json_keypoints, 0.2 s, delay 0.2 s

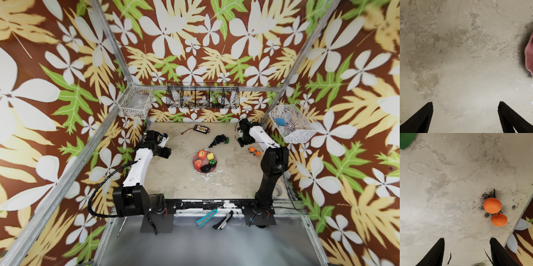R 399 -290 120, 12 -24 -96, 26 -93 26, 57. L 305 303 165, 41 -13 -90, -30 -95 0, 78. Camera -114 60 885, 63 0 -77, 0 -100 0
{"right": {"points": [384.5, -261.5, 235.8, 388.8, -254.3, 110.0, 409.3, -326.2, 130.4]}, "left": {"points": [255.8, 318.6, 273.3, 289.8, 256.3, 164.8, 319.2, 350.0, 164.6]}}

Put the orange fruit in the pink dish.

{"right": {"points": [418.2, -332.5, 238.1, 405.3, -322.8, 112.9, 436.1, -392.7, 128.6]}, "left": {"points": [255.7, 318.6, 273.2, 289.6, 256.2, 164.7, 318.9, 350.0, 164.5]}}
